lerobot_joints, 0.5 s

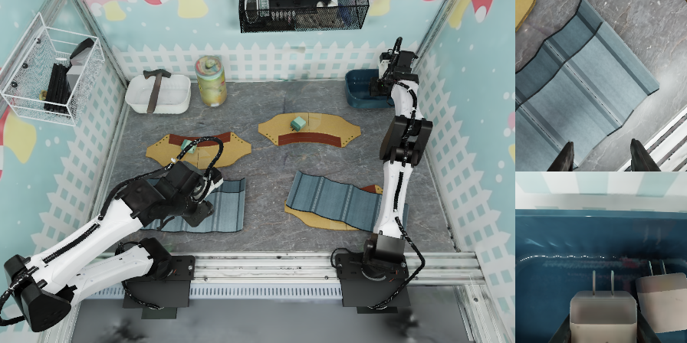R joints -14 159 148 -39 -11 -12, 661 -440 44, 65 1 -76, 2 -100 0, 40. L joints -45 48 42 -58 -1 1, 142 166 133, 30 -30 -91, -70 -71 0, 42. Camera -169 4 902, 48 1 -88, -1 -100 -2
{"right_j1.pos": -13.8, "right_j2.pos": 159.3, "right_j3.pos": 148.0, "right_j4.pos": -38.7, "right_j5.pos": -11.0, "right_j6.pos": -12.1, "right_grip.pos": 42, "left_j1.pos": -44.8, "left_j2.pos": 48.3, "left_j3.pos": 41.8, "left_j4.pos": -58.3, "left_j5.pos": -0.6, "left_j6.pos": 1.4, "left_grip.pos": 43}

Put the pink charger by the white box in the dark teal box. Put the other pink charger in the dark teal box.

{"right_j1.pos": -13.8, "right_j2.pos": 159.3, "right_j3.pos": 148.2, "right_j4.pos": -38.7, "right_j5.pos": -11.0, "right_j6.pos": -12.1, "right_grip.pos": 56, "left_j1.pos": -44.8, "left_j2.pos": 48.3, "left_j3.pos": 41.8, "left_j4.pos": -58.3, "left_j5.pos": -0.6, "left_j6.pos": 1.4, "left_grip.pos": 43}
